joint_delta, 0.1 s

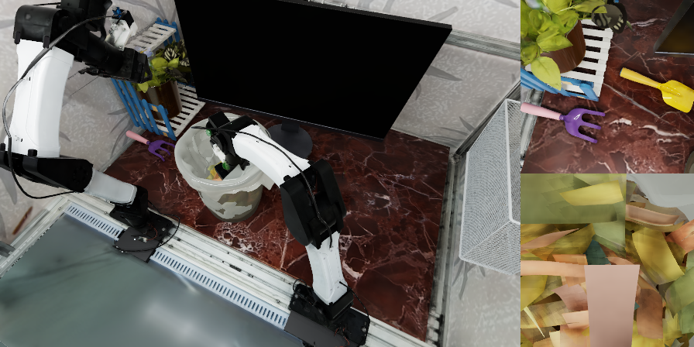R joints 62 116 101 -67 1 -1, 202 67 121, 9 13 -99, 88 -47 2, 17. L joints 12 71 108 -90 1 0, 234 355 379, 59 13 -80, 20 -98 -1, 70. Camera -172 -191 811, 51 25 -82, 43 -90 0

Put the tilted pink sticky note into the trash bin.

R507497480496494504484 L500500500500500500501
